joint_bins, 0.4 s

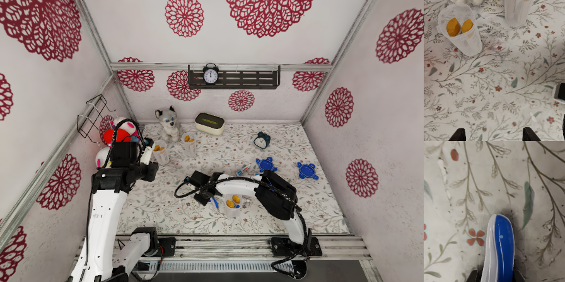R joints 61 122 82 -34 0 4, 221 103 17, 17 27 -95, 85 -52 0, 23. L joints 1 54 66 -64 6 14, 241 295 269, 62 -8 -78, -22 -97 -7, 45. Camera -130 53 879, 64 0 -77, 0 -100 0

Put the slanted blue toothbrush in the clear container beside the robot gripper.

125 113 127 139 123 156 51 65 63 72 200 96 210 123
